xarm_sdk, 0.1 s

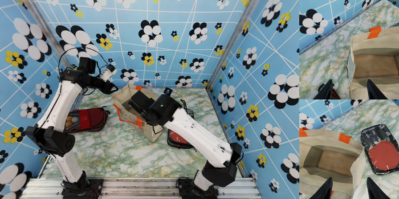R 284 -94 311, 65 -16 -74, -44 -88 -19, 56. L 460 162 300, 49 -47 -73, -66 -75 4, 54. Camera -46 -52 798, 64 0 -77, 0 -100 0
right.set_servo_cartesian([283.9, -94.3, 310.7, -165.4, -39.7, -36.1])
right.set_gripper_position(513)
left.set_servo_cartesian([459.8, 162.2, 299.9, 177.0, -42.8, -39.6])
left.set_gripper_position(491)

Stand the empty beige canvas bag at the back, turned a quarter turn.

right.set_servo_cartesian([286.5, -98.5, 300.9, -169.9, -41.5, -33.2])
right.set_gripper_position(524)
left.set_servo_cartesian([475.6, 151.0, 293.4, 179.3, -46.1, -43.3])
left.set_gripper_position(500)
